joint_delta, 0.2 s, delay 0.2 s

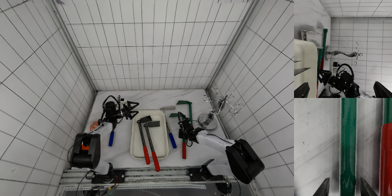R joints 27 79 33 -23 15 35, 260 -219 24, 43 -7 -90, -19 -98 -1, 41. L joints -5 90 45 31 60 -77, 371 125 215, 40 -91 -11, 4 -11 99, 91. Camera -106 59 896, 64 -1 -77, -2 -100 -1

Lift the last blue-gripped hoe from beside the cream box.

R497478543397496497501 L500500501500500500501
